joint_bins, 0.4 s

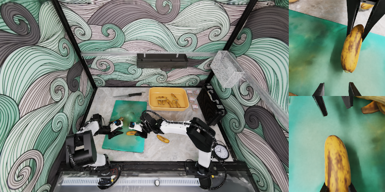R joints 56 111 66 -8 -20 -21, 220 119 60, 5 67 -74, 99 -10 -2, 23. L joints 16 83 37 -44 53 89, 228 229 77, 22 -77 -60, -96 -28 1, 30. Camera -134 62 892, 65 0 -76, 0 -100 0

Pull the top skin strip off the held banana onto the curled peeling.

128 136 117 148 129 129 56 129 136 125 131 135 140 84
